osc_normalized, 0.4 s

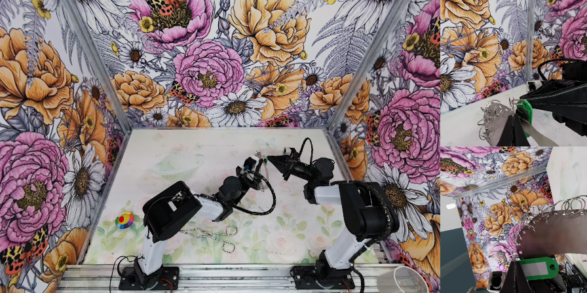R 364 -139 222, 40 91 9, -23 19 -95, 1. L 353 -99 211, 76 -63 14, -64 -77 -1, 2. Camera -138 58 886, 65 0 -76, 0 -100 0

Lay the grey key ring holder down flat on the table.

[-0.002, 0.000, 0.000, 0.000, 0.000, 0.000, 1.00, 0.001, 0.002, -0.003, -0.002, -0.009, 0.000, 1.00]
